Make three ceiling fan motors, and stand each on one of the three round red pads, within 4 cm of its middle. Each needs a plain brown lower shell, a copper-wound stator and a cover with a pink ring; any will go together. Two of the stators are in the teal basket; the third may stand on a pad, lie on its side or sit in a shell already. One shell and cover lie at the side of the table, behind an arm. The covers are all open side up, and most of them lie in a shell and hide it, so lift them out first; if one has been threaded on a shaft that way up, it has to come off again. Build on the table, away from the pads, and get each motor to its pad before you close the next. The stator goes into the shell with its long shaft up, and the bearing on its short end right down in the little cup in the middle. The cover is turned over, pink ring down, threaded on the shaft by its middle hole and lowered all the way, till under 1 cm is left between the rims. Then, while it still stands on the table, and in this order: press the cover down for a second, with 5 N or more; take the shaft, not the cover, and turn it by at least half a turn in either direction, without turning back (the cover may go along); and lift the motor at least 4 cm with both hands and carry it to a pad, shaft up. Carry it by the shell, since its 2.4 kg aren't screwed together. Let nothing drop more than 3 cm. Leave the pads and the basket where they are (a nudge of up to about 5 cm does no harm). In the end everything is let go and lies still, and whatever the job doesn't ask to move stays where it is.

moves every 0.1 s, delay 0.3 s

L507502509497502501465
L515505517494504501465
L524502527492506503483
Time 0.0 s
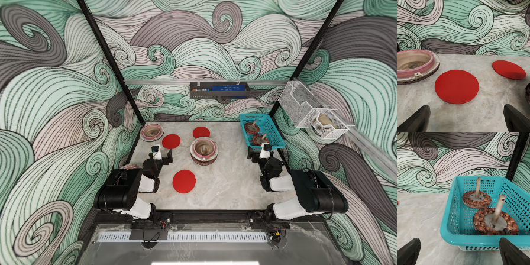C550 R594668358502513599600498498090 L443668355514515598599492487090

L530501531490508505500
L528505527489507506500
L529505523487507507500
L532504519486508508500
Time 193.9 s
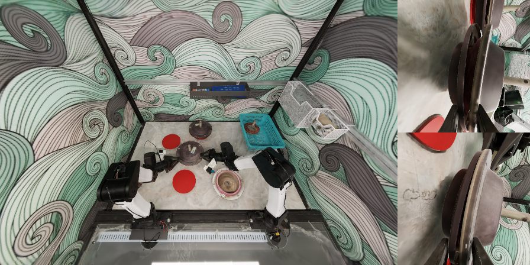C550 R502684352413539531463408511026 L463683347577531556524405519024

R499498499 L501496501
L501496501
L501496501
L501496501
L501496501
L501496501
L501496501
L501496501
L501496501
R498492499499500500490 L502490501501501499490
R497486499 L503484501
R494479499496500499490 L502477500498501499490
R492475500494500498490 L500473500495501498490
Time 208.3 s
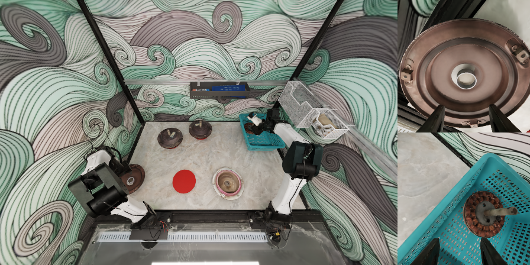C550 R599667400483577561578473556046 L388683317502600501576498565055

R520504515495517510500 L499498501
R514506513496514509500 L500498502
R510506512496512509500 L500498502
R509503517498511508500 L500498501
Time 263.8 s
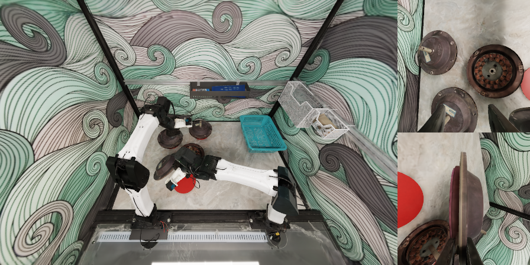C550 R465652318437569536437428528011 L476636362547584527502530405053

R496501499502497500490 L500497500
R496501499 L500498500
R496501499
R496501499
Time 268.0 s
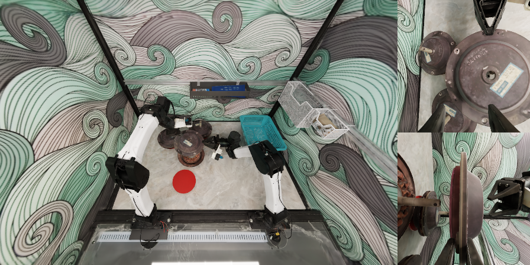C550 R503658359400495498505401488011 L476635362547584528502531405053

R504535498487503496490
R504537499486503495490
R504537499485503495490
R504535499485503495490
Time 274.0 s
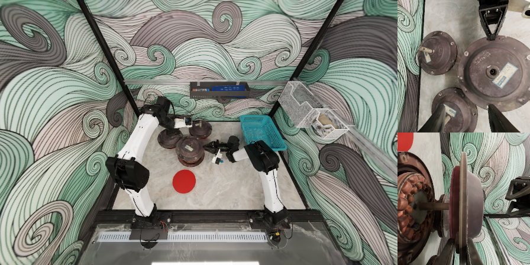C550 R504669359400498499502400497011 L476635362547584528502530405053

R500504500
R500503499
R500503499
R500505499
R500507499
R500510499
R500512499
R500515499
R500515499
R500513499
R500510499
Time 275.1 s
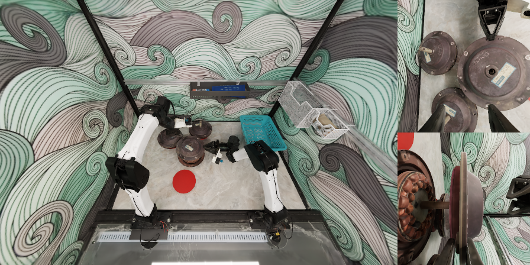C550 R504671359400499500501400499011 L476635362547584528502530405053

R500508499
R500508499
R500506499
R500505499
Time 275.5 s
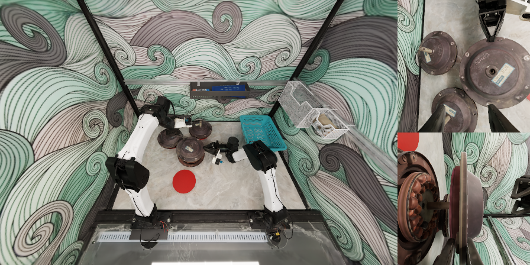C550 R504673359400499499501400499011 L476635362547584528502530405053

R500504499
R500504499
R500504499
R500502499
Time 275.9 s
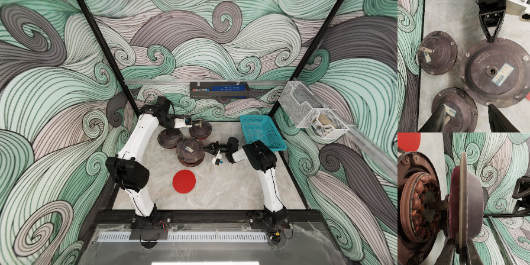C550 R504674359400499499501400499011 L476635362547584528502530405053

hold
hold
hold
hold
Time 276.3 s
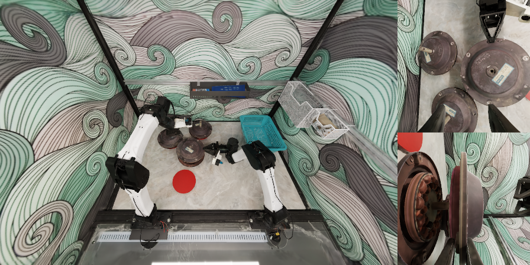C550 R504675359400499499501400498011 L476635362547584528502530405053

hold
R500506500 L502505500500503502500
R500511500 L504510499499505504500
R500517500 L506518498498510508500
R499521500 L508525496497513511500
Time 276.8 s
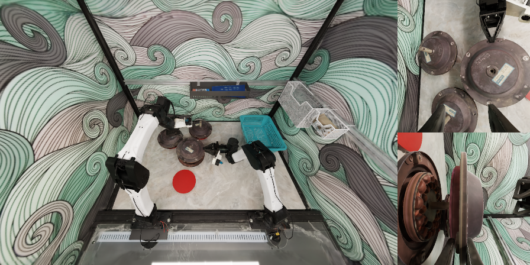C550 R504675359400498499502400498011 L476635362547584528502531405053

R499521500 L508533497496516514500
R499518500 L507536498496517516500
R499515500 L506535498496518517500
R499513500 L506534497497519518500
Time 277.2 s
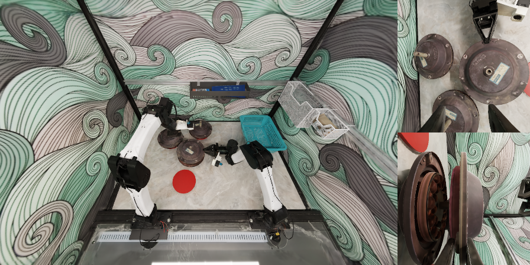C550 R504681359400499499501400499011 L479640359544587522489529405053

R499511499500499500490 L506534496497519519500
R500510498499499500490 L505535495497519519500
R500508498498499499490 L504535496497518519500
R500512497495499498490 L503534496497518519500
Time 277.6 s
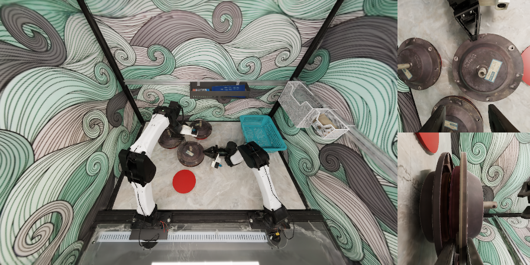C550 R504687359400499499501400500011 L482649358535593512467524409053

R500512496495499498514 L503533496497518519500
R500512496495499498507 L503532495497519519500
R506513496494499498500 L502530495497518519500
R512519496490499496500 L501528495497518518500
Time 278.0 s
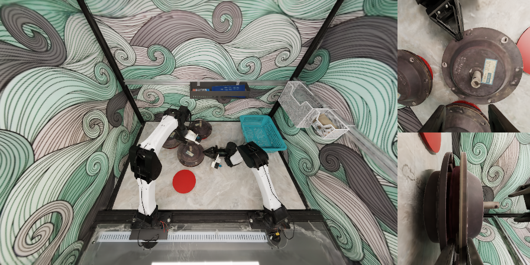C550 R504686359400499499501400498013 L485658356521598506447516416053

R512519496489499496500 L497521496497512514500
R517518496489500496500 L496517496497510512500
R520517496489500496500 L495514497497508510500
R520517496489500496500 L496514497496507509500
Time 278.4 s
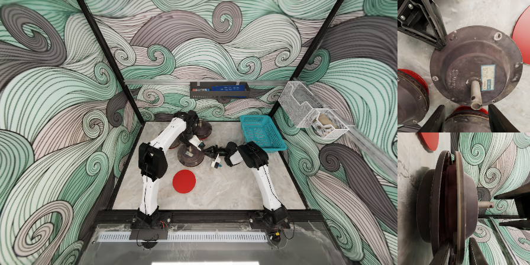C550 R504685359400497499503400494019 L487665354510599502433508426053

R518515495488500496500 L497513497496505508500
R514514493487499495500 L496511497496503507500
R512514491485498495500 L496509497497502506500
R510518489483498494500 L496508497497502505500
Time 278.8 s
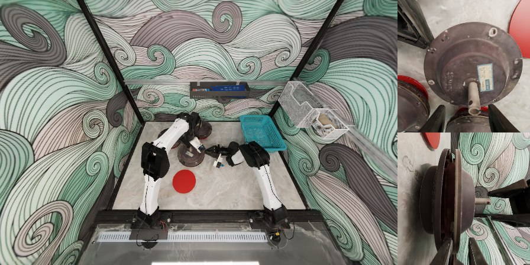C550 R508684360400496500504400491018 L487667354504600502428504431053

R510522488480497494500 L496508497497501504500
R508527488479498493500 L497508497497501504500
R506528489479498493500 L497507497497501504500
R504528489479498493500 L498506497497501503500
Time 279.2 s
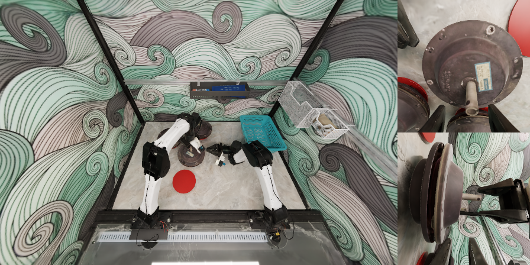C550 R511679361400495500505401485018 L486668354503600502427503432053

R503529490479498493500 L499502498
R503530490478498493500
R504531490478498493500 L500498500
R503528492479498494500
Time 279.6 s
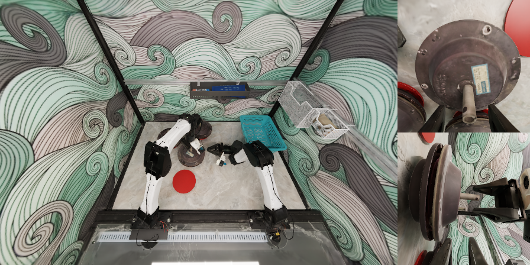C550 R512678361400495500505401484018 L486670353499600498426498433053

R502523496482499495500
R501519499484499496500
R500517499486500496500
R500515500488500497500
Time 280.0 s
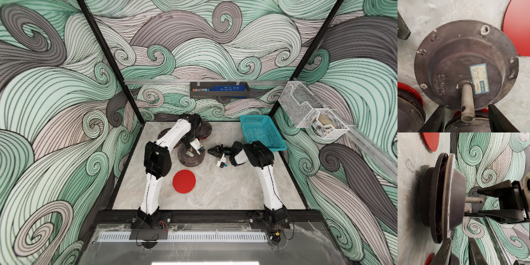C550 R513682358400497499503400491018 L486670353499600498426498433053

R500513500490500497500
R500509501493500498500
R500507501495500499500
R500504500
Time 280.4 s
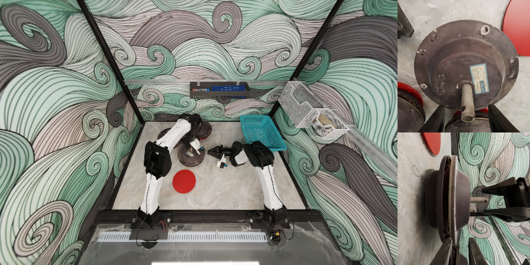C550 R513684358400499499501400499018 L486670353499600498426498433053

R500503500
R500503500
R500502500
R500502501
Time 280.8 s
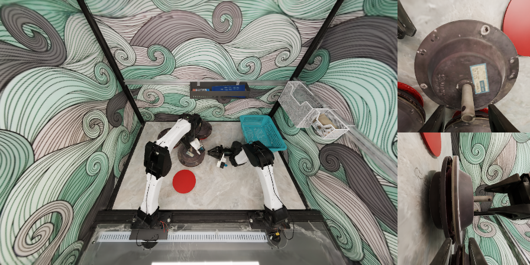C550 R513685358400500499500400504018 L486670353499600498426498433053

hold
hold
R500498501
R500497501
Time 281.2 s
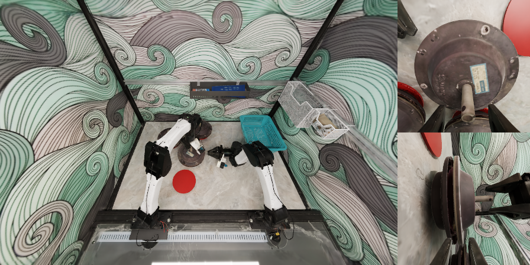C550 R513687358400501499499400505018 L486670353499600498426498433053

R499497501
R499498501
hold
hold
hold
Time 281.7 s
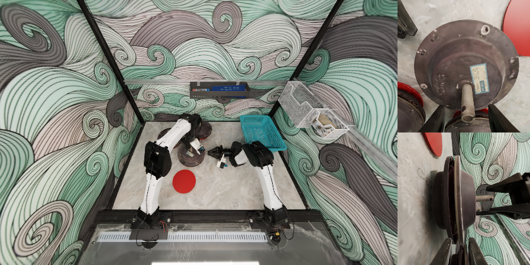C550 R513686359400500499500400504018 L486670353499600498426498433053

hold
R500500497500503498540 L500506499500500500484
R501500494500506496540 L501512498500500500484
R504498488499511492521 L501518497500500500492
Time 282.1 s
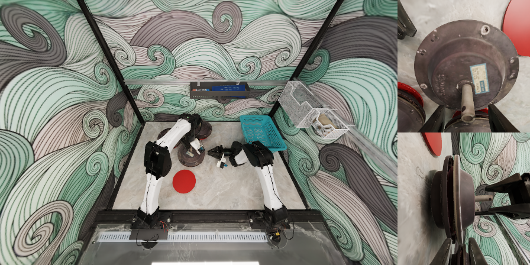C550 R513686359400500499500400503018 L486670353499600498426498433053

R506493486499515489500 L501519498
R507491484501517486500 L502514500
R506491482503518484500 L503510502503500498500
R504496480503517484500 L502508501503500499500
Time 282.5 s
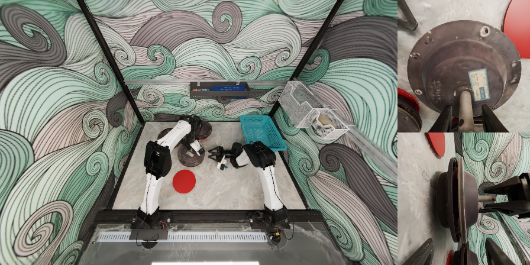C550 R515687355400506507495400507058 L485675352498600496426496433038

R505501480502516484500 L502505501503500499500
R502506487502513486500 L502503501503500499500
R499507492502511489500 L501504500
R494506498502507492500 L501505500
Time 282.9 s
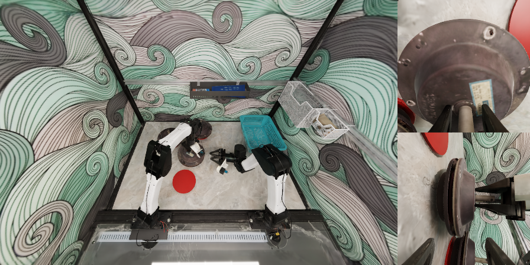C550 R517683349405519524482402506058 L486679352498600496426496433038

R492505499501504495500 L502506500
R491502500502502497500 L501507500
R490500501 L501507500
R489500502 L502508500
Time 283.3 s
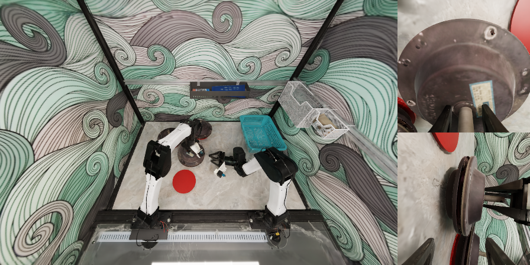C550 R516686348409527531474404508058 L486679352499600497426497433038

R491500502 L501508500
R494500501 L501511500
R496499499 L501513500
R496499499 L501513500
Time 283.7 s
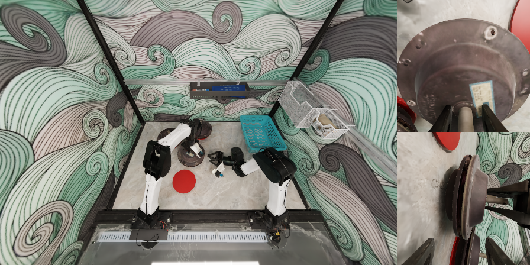C550 R514686349410527533473404507058 L486679352499600498426498433038

R496499498 L501513500
R496499498 L501513499
R497500498 L501513499
L501513499
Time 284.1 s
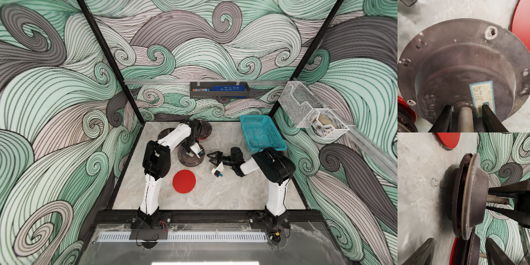C550 R513686349410528533473404507058 L486679352499600498426498433038

L501513499
L501513499
L501513499
L501513499
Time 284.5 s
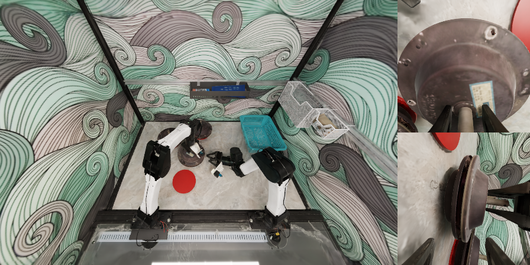C550 R513686349410528533473404506058 L486679352499600498426498433038

L501513499
L501513499
L501513499
L501513499
L501513499
L501513499
L501513499
L501513499
L501513499
L501513499
L501513499
L501513499
L501513499
L501513499
L501513499
L501513499
L501513499
L501513499
L501513499
L501513499
R497503503 L501507499
R494506506 L500500499
R489508508 L501493499
R486511507 L501487500
R490508505 L501482500
R495505503 L499481497
R500504503 L499488495
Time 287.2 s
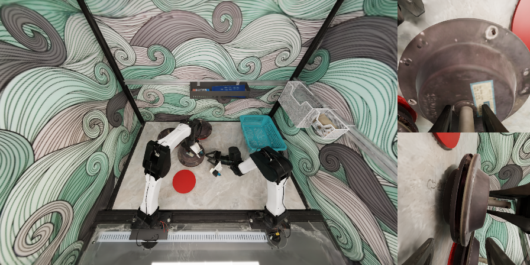C550 R509688350409528532473404505058 L486678353500600499426499433038

R501504502 L498495493497500501500
R501504502 L498500493497500501500
R501504502 L499501495
R501503502 L500501496498500501490
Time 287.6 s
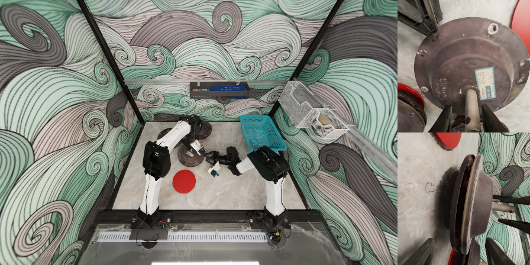C550 R508688351409528532472404505058 L486673354500600501426501433038

L500501497499500501490
R500498502 L500500498499499500494
R500498501
hold
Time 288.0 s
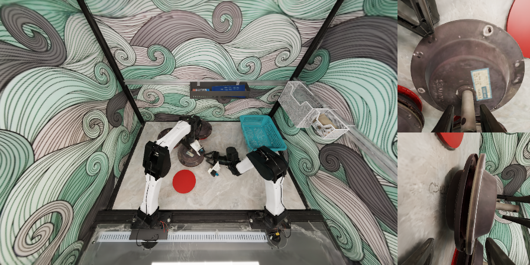C550 R508689351410529532472404507058 L486673353499600499426499433031

hold
R496500502
R491501503
R491501503
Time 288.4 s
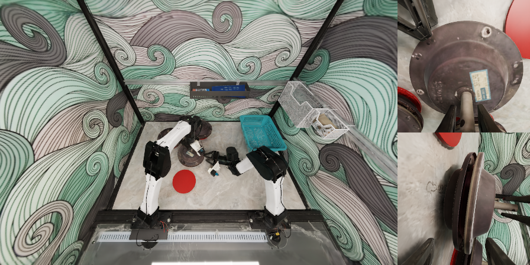C550 R508689351410528533473404506058 L486673352499600498426498433028

R490503501
R490504500
R490504501
R493501500498500499476 L500500500500500500472
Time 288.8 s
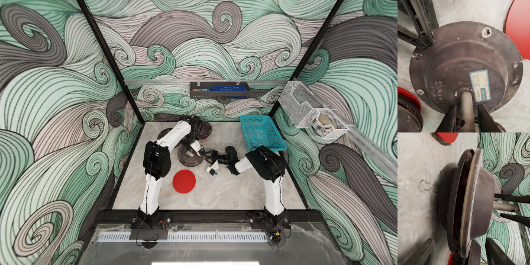C550 R506688353409527533474404505058 L486673352499600498426498433028

R496498499498500499476 L500500500500500500472
R499497497497500499488 L499500499500500501486
R498492497 L499500499500500501486
R498492497 L499500500500500501486
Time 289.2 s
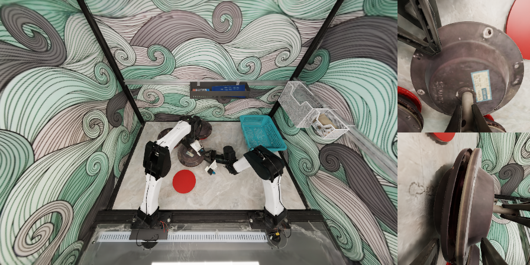C550 R504689353410527533473404506035 L486673353500600498426499433015

R498492498
R498491498 L499500499500498501490
R498490498 L499500500500495500490
R498490498 L499500500500489500490
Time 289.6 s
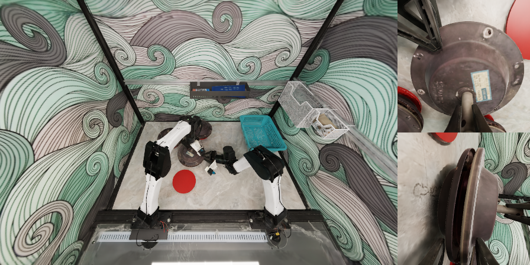C550 R504689353410528533473404507034 L486673353500600498426499433015

R498490498 L499500500500483500490
R498491498 L499500500500477500490
R498493499 L499500499500473500490
R498493499 L499500499500471500490
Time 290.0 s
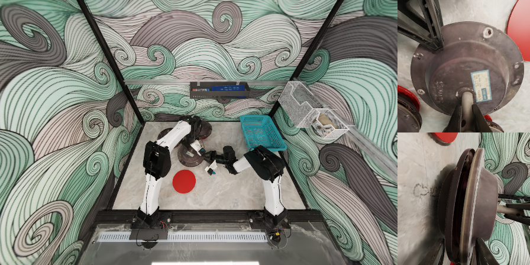C550 R504689353410529533472404508034 L486673353500600498431499428015

R498493499 L499500499500470500490
R498493499 L499500499500469500490
R498493499503499501500 L499500499500468500490
R498493500503499501500 L499500499500468500490
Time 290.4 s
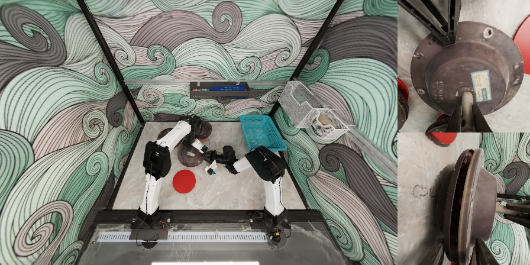C550 R504689353410530533472405509034 L487673353500600498451499413015

R498493500503499502500 L499500499500468500490
R498493500503499502500 L499500499500468500490
R499493500503499502500 L499500499500468500490
R499494500503499502500 L499500499500468500490
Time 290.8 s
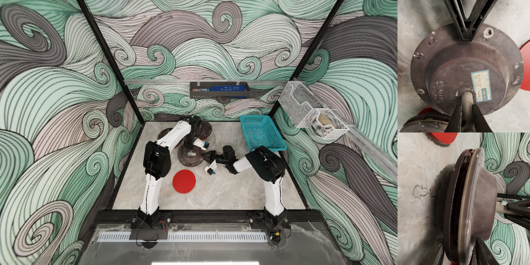C550 R504689353411530533471405510035 L488673354500600498474498403015

R499494500503499502500 L499500499500468500490
R499494500503499502500 L499500499500468500490
R499494500502499502500 L499500499500468500490
R499494500 L499500499500467500490
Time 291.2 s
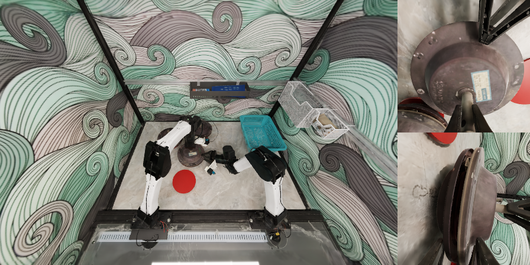C550 R504689353411530533471405510035 L489673355501600498507498400015

R499495500 L500500499500467499490
R499495501 L500500499500467499490
R499495501 L500500499500468499490
R499495501 L500500500500468499490
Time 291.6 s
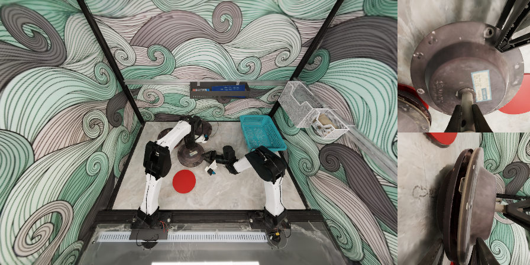C550 R504688352410530533472405509035 L489673356501600499535498406015

R499496502 L501500500501467499490
R499497502 L501500500501467499490
R499497502 L501501500501467499490
R499497502 L501501501501467499490
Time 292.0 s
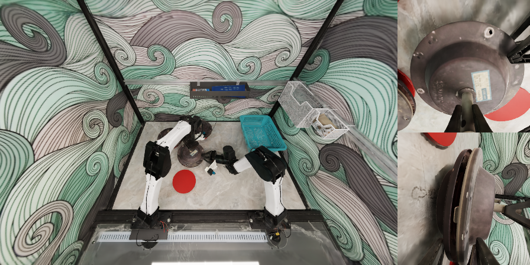C550 R503688352410529532472404508035 L488673357501600499560498420015

R500498502 L501501501501468499490
R500498502 L502501501501468499490
R500498502 L502501501501468499490
R500499502 L502501502501467499490
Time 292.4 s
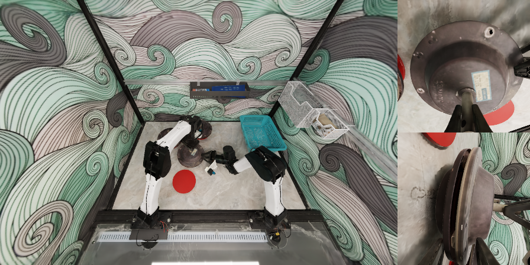C550 R503688352410529532472404508035 L488673358501600499579499439015

R500499502 L502501502501467499490
L502501502501467499490
L502501502502468499490
L502501503502468499490
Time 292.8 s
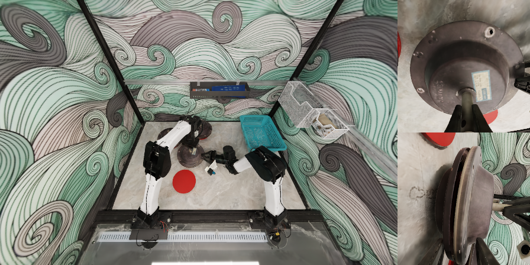C550 R503688352410528533473404508035 L487673358501600499595499467015

L503501503502468499490
R499498501 L503501503502467499490
L503501503502467499490
R499498501 L503501503502467499490
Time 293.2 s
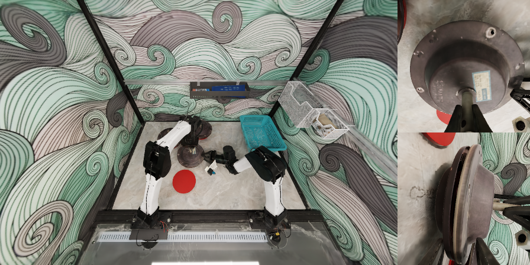C550 R503688352410529533473404508035 L486673359501600499600499496015

R499498501 L503501504502468499490
R499498501 L503501504502468499490
L503501504502468499490
L503501504502468499490
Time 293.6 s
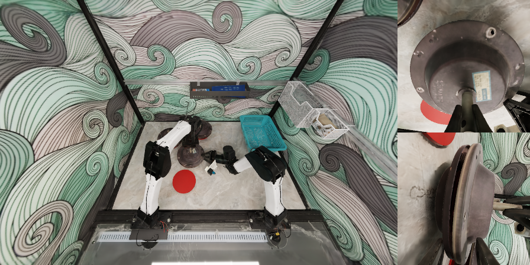C550 R503688352410529533473404508035 L485673359500600499597500526015

L503501504503468499490
L503501504503467499490
L502501504503467499490
L503501504503467499490
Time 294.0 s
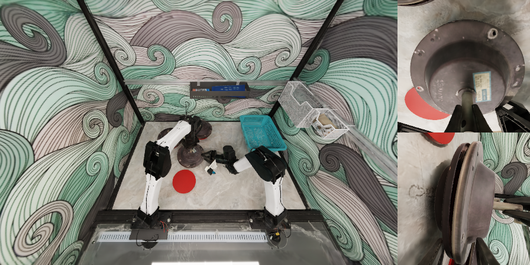C550 R504688353410529533472404508035 L484673359500600500587500549015

R499499499 L503501504503467499490
R499499499 L503501504503467499490
R499499499 L503501504502467499490
L503501505503468499490
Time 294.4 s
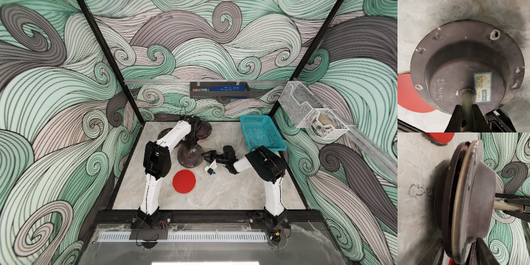C550 R504688353410529533472404508035 L482673359500600500567500575015

L503501505503468499490
L503502505503470499490
L503502505503472499490
L503502505503477499490
